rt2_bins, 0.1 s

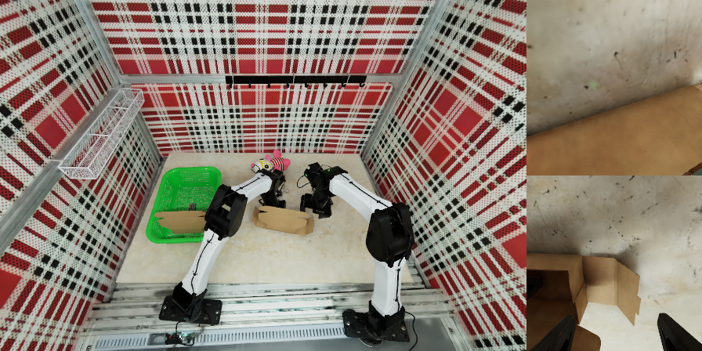R 359 -109 87, 0 9 -100, -12 -99 -9, 68. L 358 19 16, -26 -36 -90, -9 -92 39, 0. Camera -119 70 855, 66 3 -75, 7 -100 2

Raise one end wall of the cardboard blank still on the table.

0 128 128 123 126 126 128 84 128 128 128 128 128 128 255
